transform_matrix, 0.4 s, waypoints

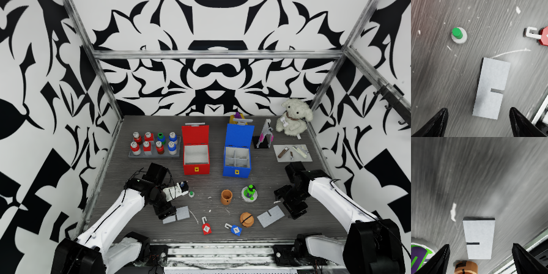R 168 -272 57, -4 8 -100, -90 -44 0, 72. L 173 206 75, 12 -30 -95, -91 -42 2, 72. Camera -128 72 892, 63 -1 -78, -1 -100 1
right matrix: 0.440 -0.897 -0.040 0.168 -0.894 -0.442 0.077 -0.272 -0.086 0.002 -0.996 0.057; gripper: 0.072
left matrix: 0.407 -0.905 0.122 0.173 -0.856 -0.424 -0.297 0.206 0.320 0.017 -0.947 0.075; gripper: 0.072

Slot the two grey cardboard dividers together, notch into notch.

right matrix: 0.443 -0.896 -0.040 0.168 -0.892 -0.445 0.077 -0.272 -0.086 0.002 -0.996 0.057
left matrix: 0.276 -0.960 0.053 0.149 -0.938 -0.281 -0.202 0.229 0.209 0.007 -0.978 0.061
